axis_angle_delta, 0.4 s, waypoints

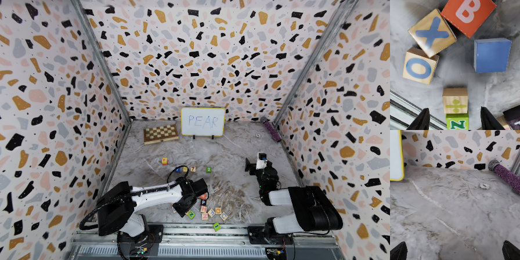R 356 -296 99, 97 -2 -25, 0 -100 8, 94. L 107 100 45, 0 1 -100, 73 -68 -1, 49. Camera -106 64 883, 66 -1 -75, 1 -100 2

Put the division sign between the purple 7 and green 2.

right position: 0.0 0.0 0.0; rotation: 0.59 -0.81 0.07 0.1
left position: -0.8 -0.6 -0.8; rotation: -0.47 0.57 0.67 0.8; gripper: 5.0
